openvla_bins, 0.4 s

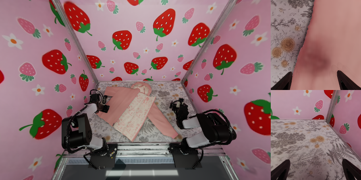R 409 123 799, 29 -56 77, 95 12 -28, 95. L -309 177 815, -2 27 96, 96 28 -6, 82. Camera 799, 0 -64 -77

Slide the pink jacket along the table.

128 128 128 128 128 128 255 119 139 123 84 143 154 205
